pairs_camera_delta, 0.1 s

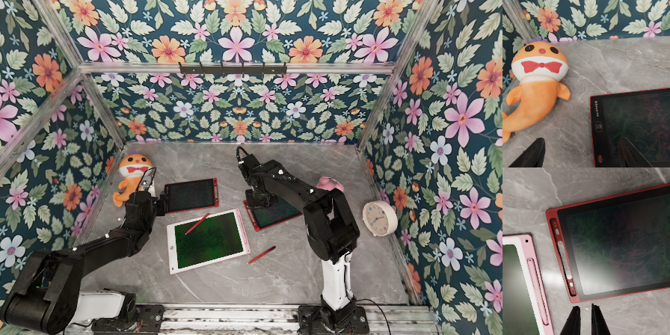R 32 140 926, -2 50 87, 98 -14 11, 9. L -352 98 914, -17 -43 89, 98 0 19, 63. Camera 898, 0 -63 -78

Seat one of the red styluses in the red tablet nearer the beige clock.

R: position x=+48 y=-26 z=+30 rotation rx=-5.9 ry=-0.4 rz=-2.3 grip=-5 | L: position x=+32 y=+43 z=+6 rotation rx=-22.0 ry=-0.4 rz=+9.6 grip=-15
